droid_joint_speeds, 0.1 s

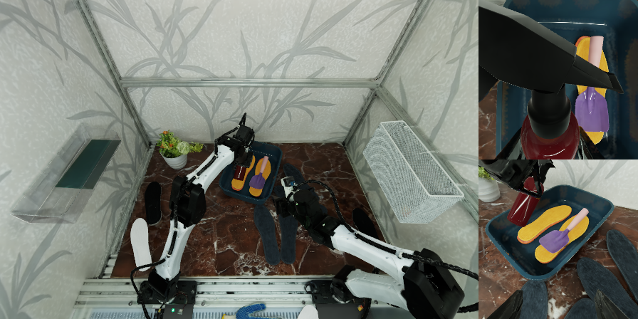R joints 38 67 32 6 13 7, 310 -118 159, 81 33 -48, 38 -93 0, 69. L joints -30 133 129 -57 -7 -10, 495 34 148, 45 -15 -88, -32 -95 0, 45. Camera -115 52 889, 64 0 -77, 0 -100 0

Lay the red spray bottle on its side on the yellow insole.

[0.00, 0.00, 0.00, 0.00, 0.00, 0.00, 0.26, 0.02, 0.21, -0.03, 0.17, 0.01, 0.02, 0.56]
